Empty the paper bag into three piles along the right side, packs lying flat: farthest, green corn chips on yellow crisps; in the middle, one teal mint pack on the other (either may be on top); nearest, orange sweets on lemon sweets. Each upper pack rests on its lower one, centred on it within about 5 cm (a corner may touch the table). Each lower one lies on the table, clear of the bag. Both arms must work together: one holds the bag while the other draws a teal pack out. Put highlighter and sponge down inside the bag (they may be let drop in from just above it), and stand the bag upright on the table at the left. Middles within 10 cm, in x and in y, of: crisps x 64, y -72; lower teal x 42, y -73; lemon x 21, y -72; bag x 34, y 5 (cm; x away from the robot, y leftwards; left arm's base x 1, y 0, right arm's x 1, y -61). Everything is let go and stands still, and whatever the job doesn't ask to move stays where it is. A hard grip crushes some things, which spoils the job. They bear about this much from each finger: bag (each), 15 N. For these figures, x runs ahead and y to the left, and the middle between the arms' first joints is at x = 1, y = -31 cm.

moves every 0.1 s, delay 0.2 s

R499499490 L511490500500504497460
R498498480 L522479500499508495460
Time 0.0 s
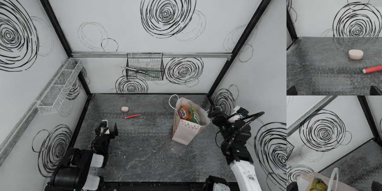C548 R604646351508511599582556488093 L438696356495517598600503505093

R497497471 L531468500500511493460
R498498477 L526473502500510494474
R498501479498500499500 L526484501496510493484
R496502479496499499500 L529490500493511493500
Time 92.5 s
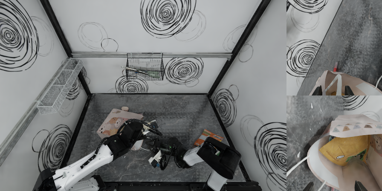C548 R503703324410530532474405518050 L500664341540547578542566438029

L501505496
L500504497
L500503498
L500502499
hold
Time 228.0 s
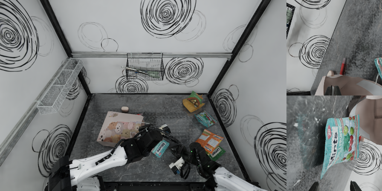C548 R540707318434556550451417528038 L508664337521543588537580452004

R500512496495501499500 L502500498
R499509497496501500500 L502500498
R499508497496501500500 L502500498
R499508497497501500500 L502500498
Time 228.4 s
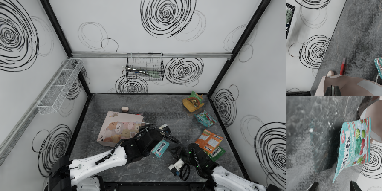C548 R541712316436561547449421534038 L508664337521543588537580452004

R499505497 L502500498
R499503498 L502500498
L502500498
R498500499 L502500498
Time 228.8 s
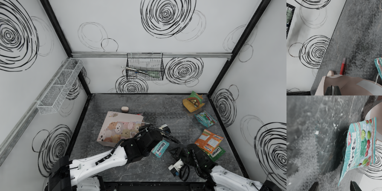C548 R541714316437563546448422535038 L508664337521543588537580452004

R499501498 L502500498
R499501498 L502500498
R499501498 L502500498
R499501498 L502500498
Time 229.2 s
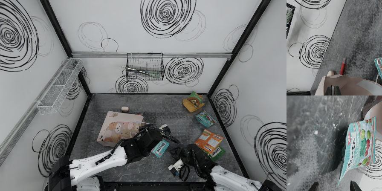C548 R541714316437562547449422536038 L508664337521543588537580452004

R499501498 L502500498
L502500498
L502500498
L502500498
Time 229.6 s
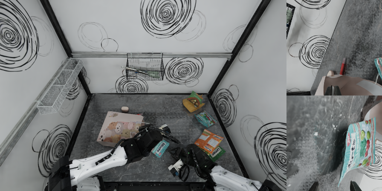C548 R541714316437562546449422536038 L508664337521543588537580452004

L502500498
R491503505501497503500 L502500498
R481507511503495505500 L502500498
R474507516505493508500 L502500498
R469500520509493512500 L502500498
R467488523513494515500 L502500498
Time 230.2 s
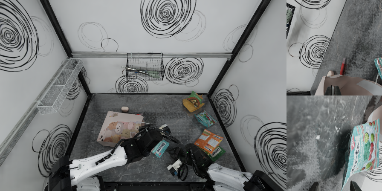C548 R539719317436563544448423537038 L508664337521543588537580452004

R471490520511495513500 L502500498
R480490514508496510500 L502500498
R483491512505497508500 L502500498
R485492510504497506500 L502500498
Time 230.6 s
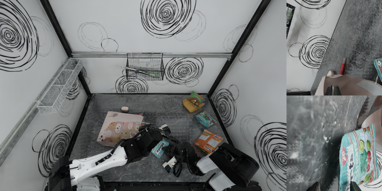C548 R531720322428553544455415528037 L508664337521543588537580452004

R484492511504498506500 L502500498
R486492510503498505500 L502500498
R490491507504498505495 L502500498
R494490505504499506495 L502500498
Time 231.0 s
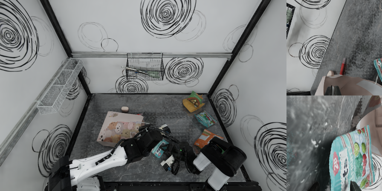C548 R527720325424548544459412525038 L508664337521543588537580452004

R495490504504499506495 L502500498
R497490503504499506495 L502500498
R498490502503499505495 L502500498
R498492501502499504495 L502500498
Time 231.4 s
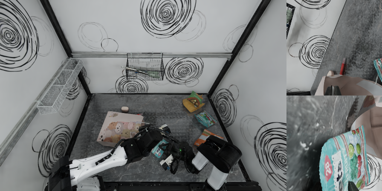C548 R526718325423544545462410522031 L508664337521543588537580452004

R498493501501499503495 L502500498
R499494501501499502495 L502500498
R499495501501499502495 L502500498
R499495501501499502495 L502500498
